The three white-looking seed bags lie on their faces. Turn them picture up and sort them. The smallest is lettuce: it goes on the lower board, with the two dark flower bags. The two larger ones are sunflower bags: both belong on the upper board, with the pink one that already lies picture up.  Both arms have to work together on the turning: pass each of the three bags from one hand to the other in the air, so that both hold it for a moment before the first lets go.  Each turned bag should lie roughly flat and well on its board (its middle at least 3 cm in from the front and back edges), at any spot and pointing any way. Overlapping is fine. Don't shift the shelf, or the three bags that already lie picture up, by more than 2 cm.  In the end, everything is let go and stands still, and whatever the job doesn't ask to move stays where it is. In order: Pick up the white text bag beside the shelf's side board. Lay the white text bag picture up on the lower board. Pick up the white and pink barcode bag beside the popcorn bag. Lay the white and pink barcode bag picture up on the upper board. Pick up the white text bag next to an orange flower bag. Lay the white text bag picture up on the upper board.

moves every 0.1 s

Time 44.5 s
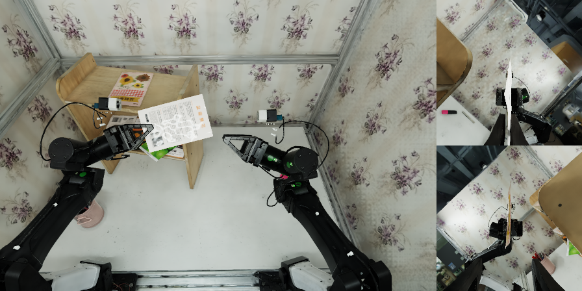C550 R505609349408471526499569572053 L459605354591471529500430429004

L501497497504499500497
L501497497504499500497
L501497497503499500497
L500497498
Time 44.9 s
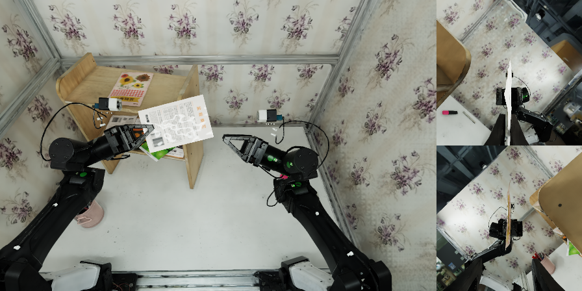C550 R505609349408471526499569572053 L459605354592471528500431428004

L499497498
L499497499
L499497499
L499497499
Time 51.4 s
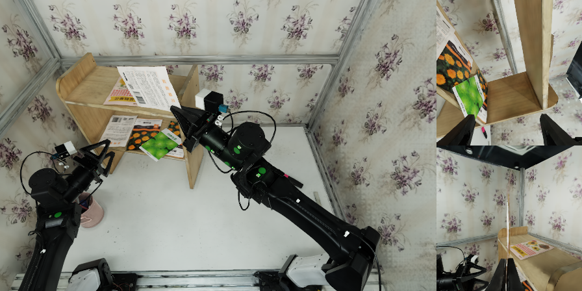C550 R474587353422466552556500583001 L417638364541495591521403485071

R483509516514522482500 L466532511485477490505
R483511517514522481500 L466532510485477489505
R484513517513522480500 L466531508486476488505
R485513517513522480500 L467530507487476487500
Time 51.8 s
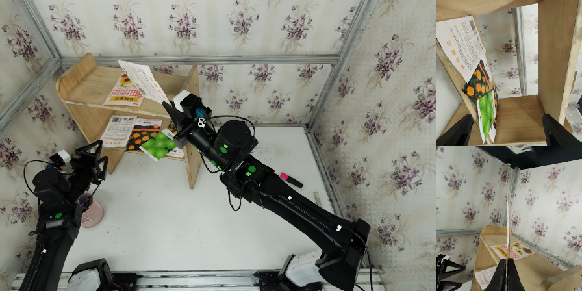C550 R470586355427468560567481572001 L409644367523503597516401499076

R485515516512521479500 L466530507487476487500
R485516516512521479500 L468530507488477487500
R485518516511521478500 L476525505490483490500
R484519516510521478500 L486518502494490493500
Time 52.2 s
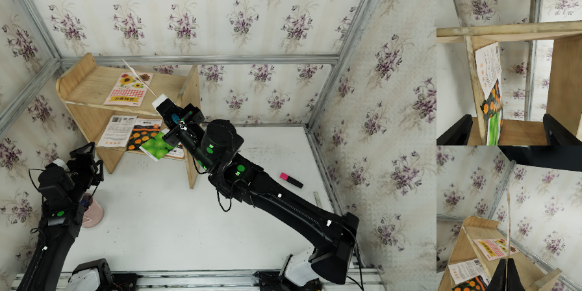C550 R465586358434472570574459553001 L400651369501513599504401513077

R485519516510520477500 L493510500497495495500
R485520516509520477500 L497507500498498497500
R486521516509520476500 L499507500498499497500
R486522515508519476500 L500508500498499498500
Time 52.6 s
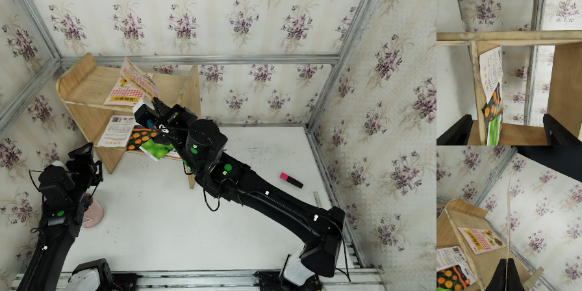C550 R462589361442476578572440535001 L398651369498514599501401514077

R486523515507519475500 L500507500
R487523515507519475500 L500506500
R487523514506519474500 L501503500
R487524514506518474500
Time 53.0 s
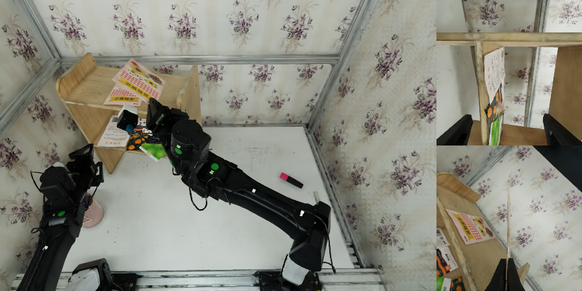C550 R459591364450480584564426520001 L398653369498515599500401515077

R487525514505518474500
R487526514505518473500
R487527514504517473500
R487527514503517473500
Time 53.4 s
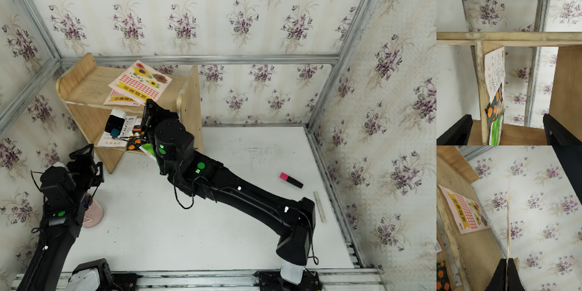C550 R456595368461485591546411505001 L398653369498515599500401515077

R488528514502517473500
R488529514502517472500
R487531515501516472500
R488532515500514473500
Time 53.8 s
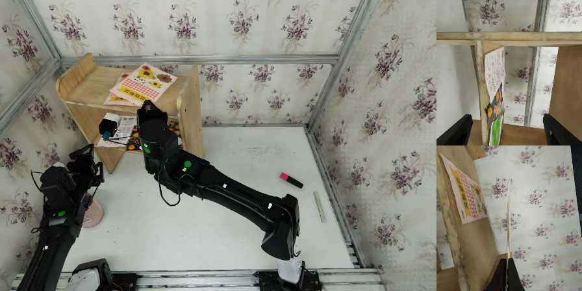C550 R453600372473490596525403497001 L398653369498515599500401515077

R489529512500512478500
R491527510499509482500
R492524508499506487500
R492521507499505489500
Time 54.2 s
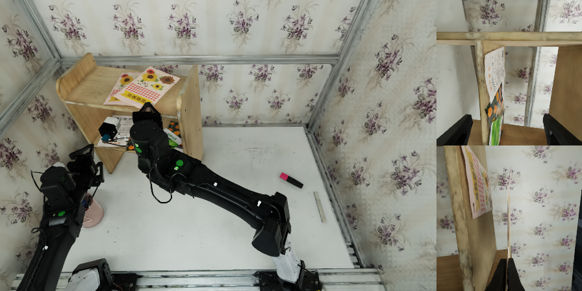C550 R452604375479493598511401495001 L398653369498515599500401515077

R492521507499504491500
R491522508499504491500
R491523509498504492500
R491521509498503492500
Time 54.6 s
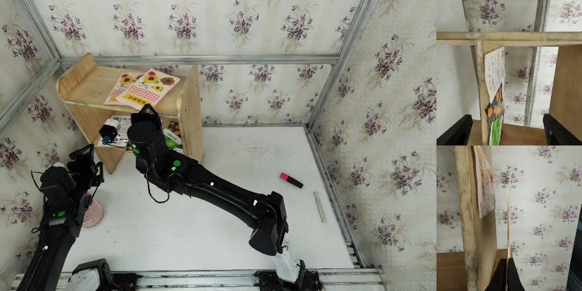C550 R452606376481494598505400495001 L398653369498515599500401515077

R493518507499503494500
R494516505499502495500
R494515504499502496500
R493515504499501496500
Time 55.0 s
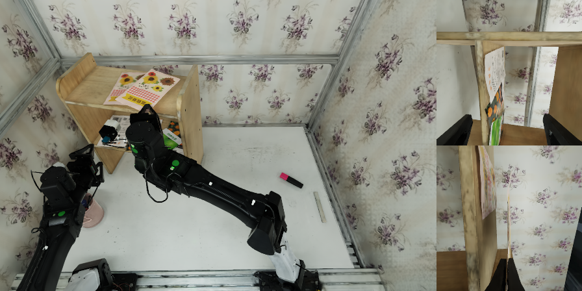C550 R451606377482494598503400495001 L398653369498515599500401515077

R493515504499501497500
R493515504498501497500
R494514503499501497500
R496510502
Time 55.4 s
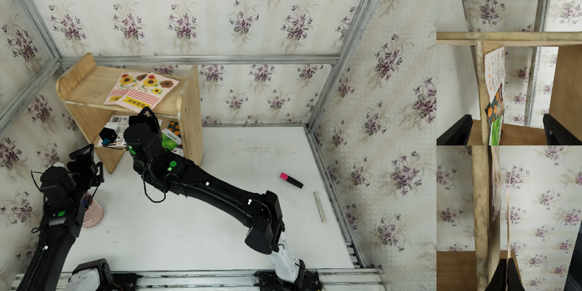C550 R450610378483496598500400496001 L398653369498515599500401515077

R499504501
hold
hold
hold
hold
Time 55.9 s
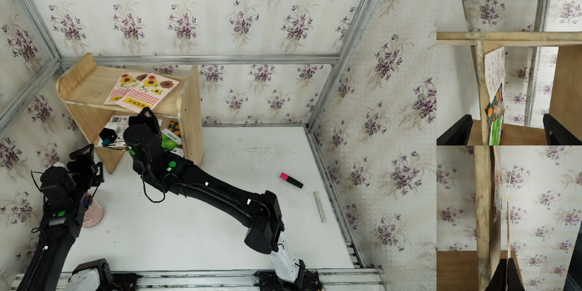C550 R450610378483495598500400495001 L398653369498515599500401515077

hold
hold
hold
hold
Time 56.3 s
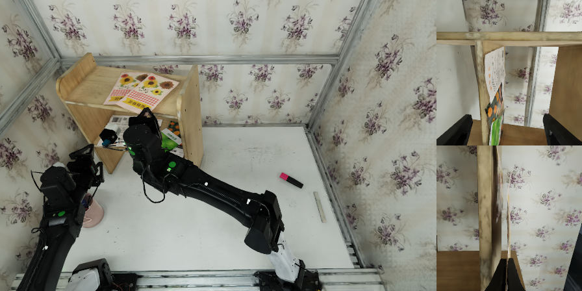C550 R450611378483496598500400496001 L398653369498515599500401515077

hold
R500502498
R500505497
R500505497
R502500496
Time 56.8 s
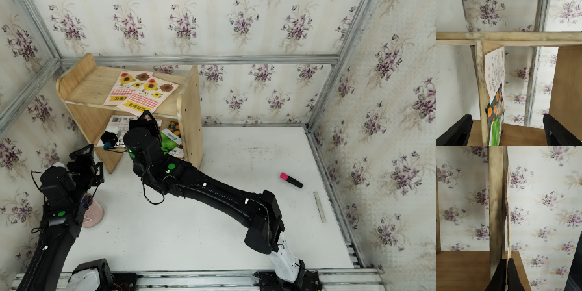C550 R449614378483496599499400496001 L398653369498515599500401515077

R503496496500500501540
R503496496500500501540
R503494495500499501540
R503494495500499501540
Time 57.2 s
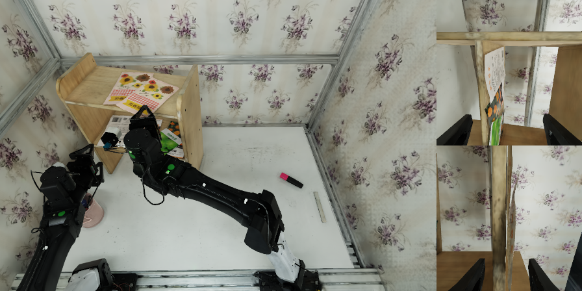C550 R449615378484496599499400496056 L398653369498515599500401515077

R503493495500499501534
R503490495500499502514
R503490495
R503490495
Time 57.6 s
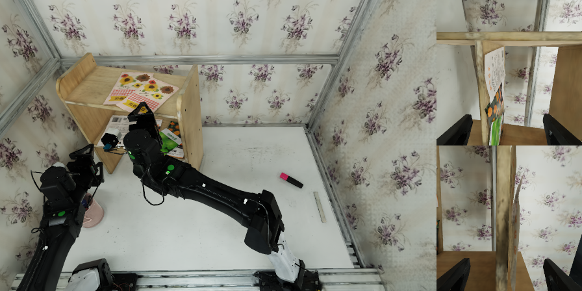C550 R449615378483497599498400496080 L398653369498515599500401515077

R504490496
R505490492 L502512504500500500505
R504492487 L504523508500500500505
R504496478 L505531514
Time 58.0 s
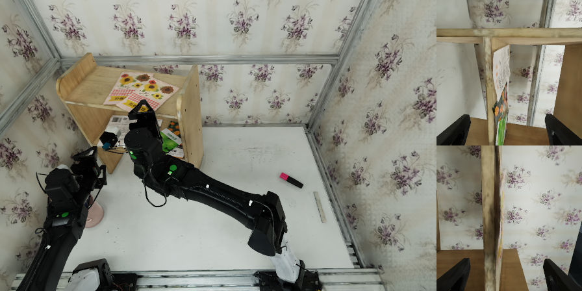C550 R450611375482495598501400496080 L400659370499518598500402518082

R504501472 L503528519
R505505466 L501516525505499500500
R507505463 L499505528507498501500
R507504471 L498495524508498501500
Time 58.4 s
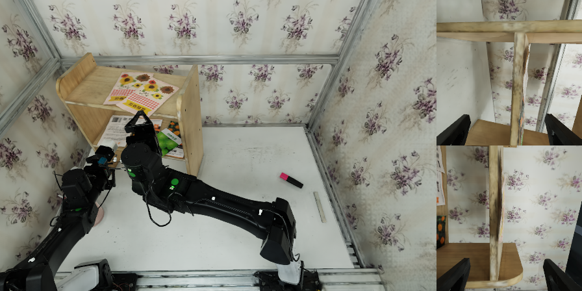C550 R451611364480497598500400496080 L401670376500522597500403522082

R513503476500499506500 L497491527508498500500
R519503479500496512500 L496488532508498500500
R522503485499492517500 L496487540508499500500
R519498490499488523500 L497483544508499500500
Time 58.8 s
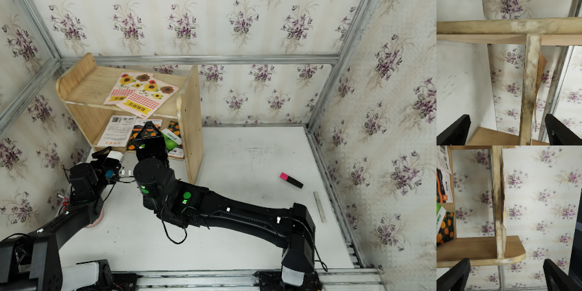C550 R458612355476496597508400498080 L401675385499523597500403523082

R515495496498486526500 L497481544509499500500
R511499500497484526500 L497483543509499500500
R510501504496483525495 L497489540507499499494
R510503506496483524495 L497494537506499499494
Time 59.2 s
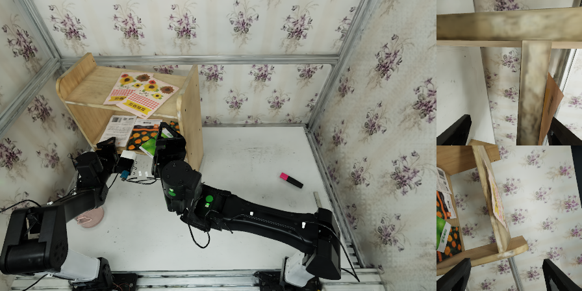C550 R464611353464491593532405503077 L401675397499521598501402521078

R509502505495482524500 L498494527506499499488
R508501503495481524500 L498494517506499499492
R508501502494481524500 L498499508505499499495
R508502501493481523500 L498506506503499499500
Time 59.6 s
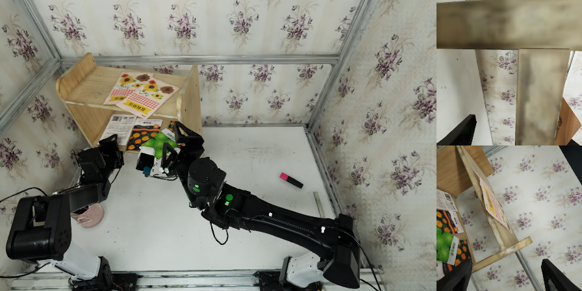C550 R470611354453487587551415514076 L401675402499517599501401517069

R508502501492480523500 L499509505
R508503500492480522500 L499513503
R508504500491480522494 L499517502
R508504498491480521494 L499521501
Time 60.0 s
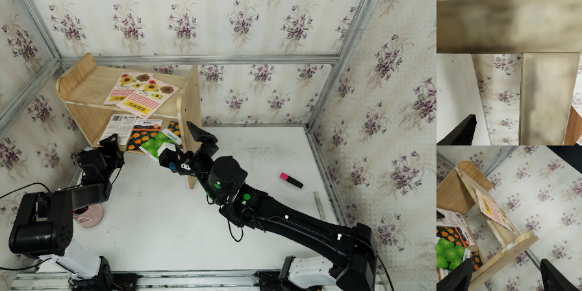C550 R476610354444483581563427528073 L401675403499513599502401513069

R508504498490479521500 L499520501497499498494
R509504497490479520500 L499520500496499498494
R510503497489479520500 L499521493495499498500
R509504496489479519500 L498523486494499498500
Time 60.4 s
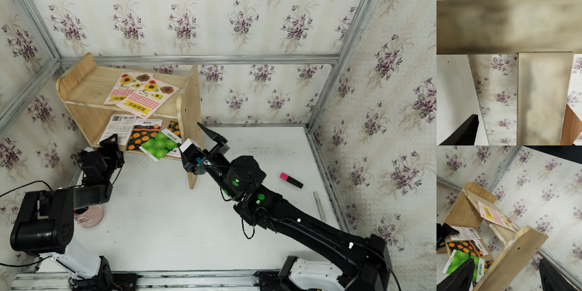C550 R481610353435477573570444545070 L401674403498509600502400509063

R509505495488478519500 L497523480493499497500
R510506495487478518500 L496523475492499497500
R511506495486478517495 L496523477492500497500
R511504494486478516495 L496523479492500497500
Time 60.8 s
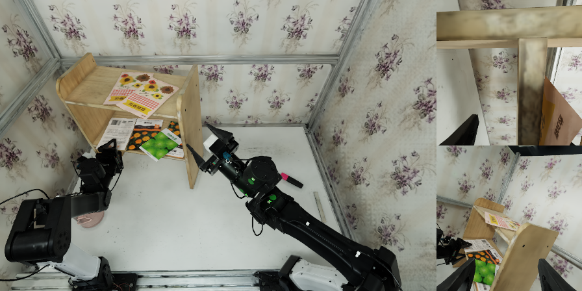C550 R488610352427471562568467565067 L401674396498508600502400508063

R511505494486477516500 L496522485492500497500
R511506494485477515500 L497522488492500498500
R512508494484477514500 L497522492492500498505
R512507493484477513500 L497522495492500498505
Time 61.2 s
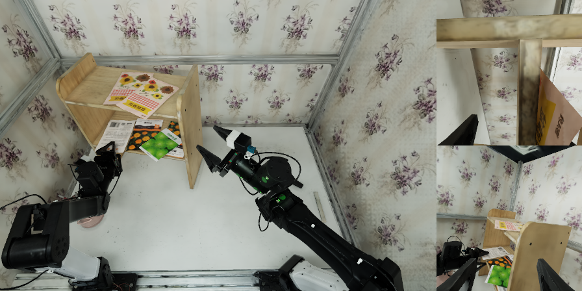C550 R493610351422467553559484579066 L401675393498508600502400508065

R513506492483477512495 L497507496493500498500
R514506492483477511495 L497491497495500498500
R515506493482477510495 L497484499498500498500
R515507493482477510500 L497477503504500498500
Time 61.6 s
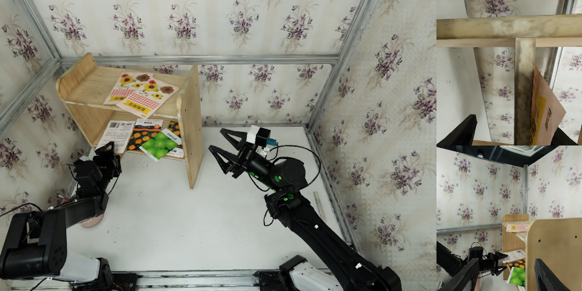C550 R499609348417463542544504590060 L401674392498512599502401512068

R515508492481476509500 L496481506508500498500
R515508492480476508500 L496485506511500498500
R515508492479477507495 L496486506510500498506
R514509493479477506495 L497490504507500498506
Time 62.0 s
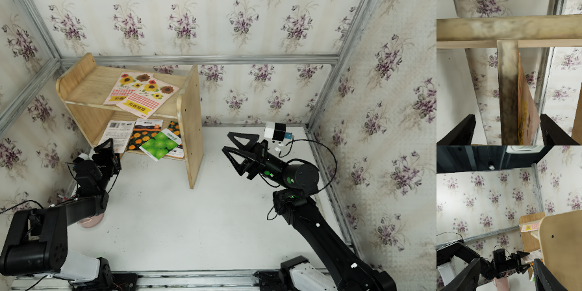C550 R507608344413460529521524595056 L401670393498505600502400505072

R508511498483483503500 L497492502505500498500
R507512500484485502500 L496493496504500498500
R507512501485487501500 L496496492503500498500
R509512503486489501500 L495496489503500498500
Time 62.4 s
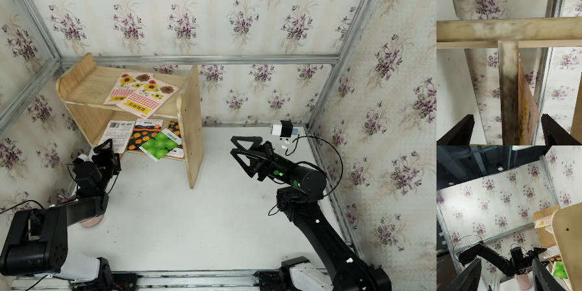C550 R510607341411459521506535593055 L400671392498505600502400505073

R508513505486490501500 L495492489504500498500
R504513507489493500500 L496489490505500498500
R502513509491496499500 L497489491504501498500
R501513511493498499500 L497490491504501498500
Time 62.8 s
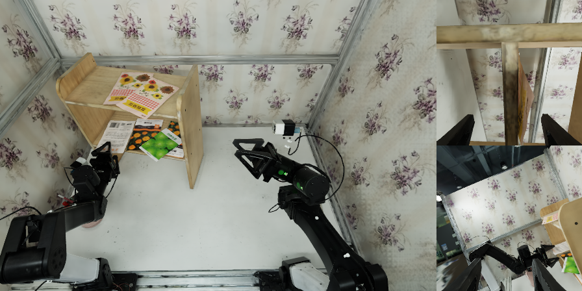C550 R511607339410459516498541591055 L400670389498504600502400504073

R501513513494500499500 L496491492503501498500
R501513515495501499500 L497494495503501498500
R500514516494501499500 L498495498
R500513514495501499500 L498496499
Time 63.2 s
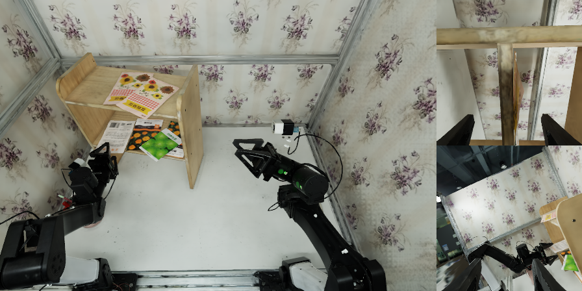C550 R511609341410460517498544590055 L399670387498503600502400503073

R500508508497501499500 L498495499
R501502503 L498495499
L498495500
L499496500
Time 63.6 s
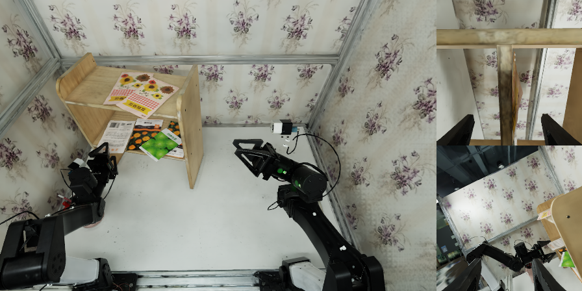C550 R512610342410461518498545589055 L399669387499502600500400502073

L500497500
hold
hold
hold
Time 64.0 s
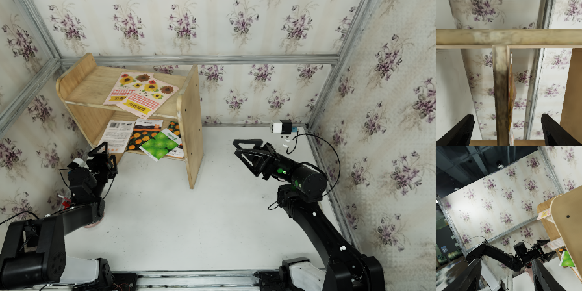C550 R511611343410461519498546589055 L399668387499501600500400501073

hold
hold
L500501500499499500460
L500501500499499500460
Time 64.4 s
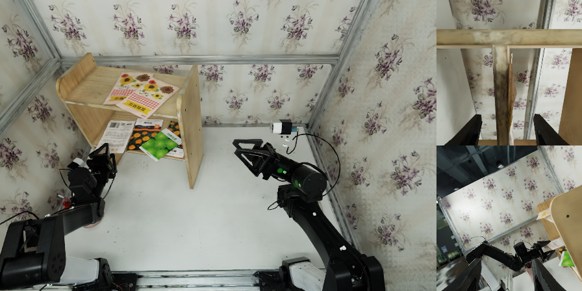C550 R511611343410461519499546589055 L399668387499501600500400501056

L500501500499499500460
L499501500499499500466
L499501500499499500474
L499503500498500500495
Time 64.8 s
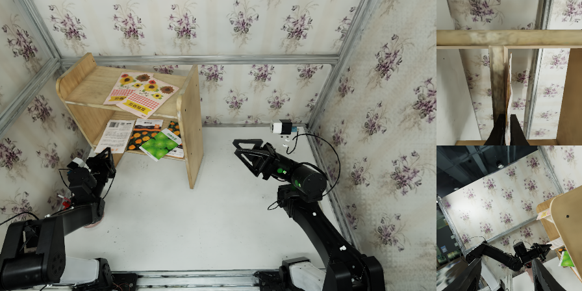C550 R511611343410461519499546589055 L399667387499500600500400500004

L499504501
L499504501
L501503501
L501503501
L500503501
L500503501
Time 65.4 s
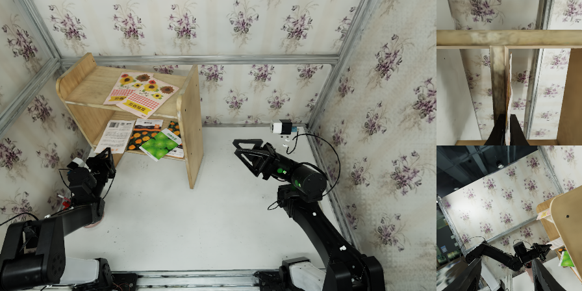C550 R511611343410461519499546589055 L399667387498500600500400500004

L500503501
L500503501
L500503500
L501503500
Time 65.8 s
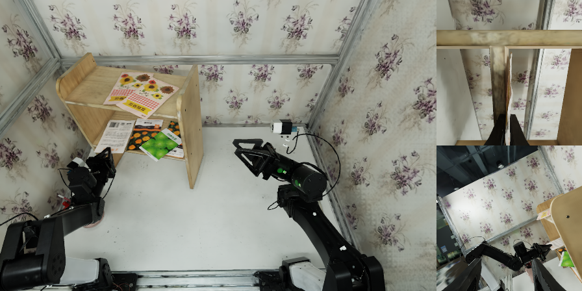C550 R511610343410461519499546589055 L399667387498501600500400501004

L500503500
L500503500
R503499500500500499500 L499493500
R505499500500499498500 L499483500
R506498500499499496500 L498473500502500500497
R505498499499498495500 L498462500506500501497
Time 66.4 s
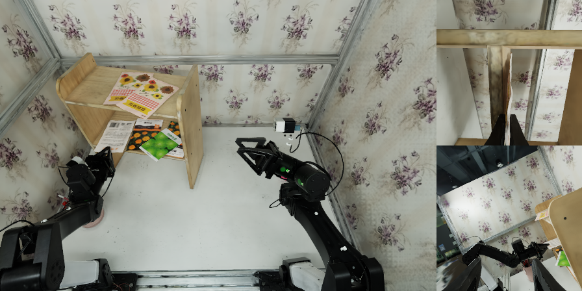C550 R513609343409463519501544590055 L399666387499505600499400505004

R507500500498497495500 L497456493511500501497
R508502500497496496500 L498451486514500501497
R505503501497496497500 L502453473514502503497
R500503502497495497500 L507457464512505504497
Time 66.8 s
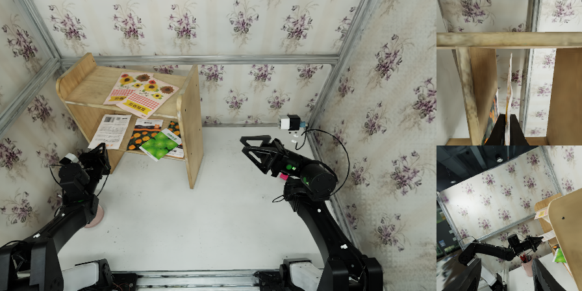C550 R516608343408466518502543590055 L398658384499500600500400500004

R497503501497496498500 L508470468509506504497
R495501502497497499500 L516480469507511507497
R493502503497498500500 L524487470505515510497
R493502504496498500500 L522490475505514509497
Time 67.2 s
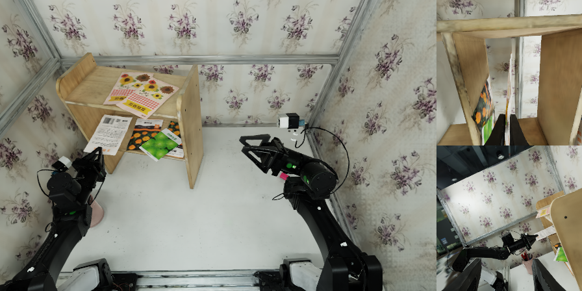C550 R515608343407468516500543590055 L402651373508494600505400494004

R494502505496499500500 L527485474508517511497
R496502505497499500500 L531485474509520513497
R497502504 L536487470510523515497
R497502503 L540485468512524516497
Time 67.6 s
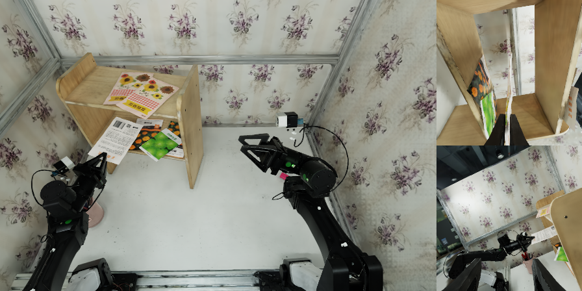C550 R515608343406468516500544590055 L408649366524492597512401490004

R497503503 L541485466513525517497
R497503503 L541488465513525516497
R498503503 L540488463514525516497
R499502503 L541489461514525516497
